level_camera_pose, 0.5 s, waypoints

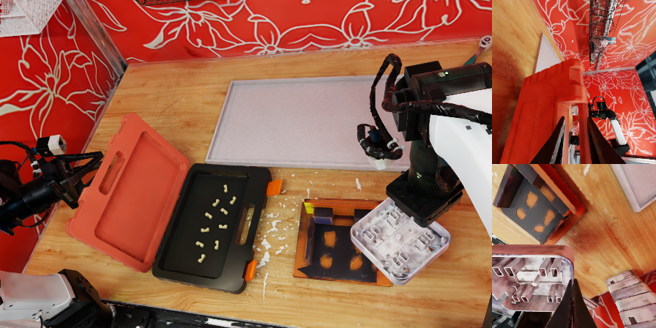R 125 562 277, -1 100 -2, 83 2 56, 2. L -422 508 433, 83 13 54, 19 -98 -6, 32. Camera 705, -21 79 58, 97 26 0
R531640319499600498583502556002 L394627358583513554519402494032

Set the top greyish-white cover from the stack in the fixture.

R499653320497600498519503598000
